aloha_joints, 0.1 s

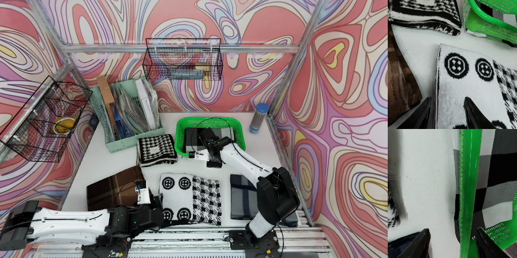R joints 30 94 71 -48 13 -58, 330 -152 113, 38 -3 -92, 92 -6 38, 54. L joints -82 60 27 -28 -47 -78, 150 107 97, 76 -22 -61, 0 -94 33, 41. Camera -116 -60 888, 63 0 -78, 0 -100 -1
[-1.429, 1.039, 0.468, -0.487, -0.816, -1.355, 0.44, 0.527, 1.643, 1.232, -0.838, 0.219, -1.007, 0.58]

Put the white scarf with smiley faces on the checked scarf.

[-1.429, 1.039, 0.468, -0.487, -0.816, -1.355, 0.45, 0.535, 1.529, 1.190, -0.857, 0.188, -0.808, 0.59]
